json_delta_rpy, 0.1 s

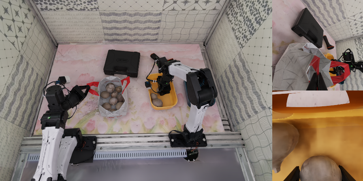R 314 -184 24, -2 8 -100, 100 5 -1, 61. L 229 230 217, 79 -48 -37, 4 -57 82, 4. Camera -188 4 925, 49 -3 -87, -3 -100 1

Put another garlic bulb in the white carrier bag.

{"right": {"grip": 0.56}, "left": {"grip": 0.00}}
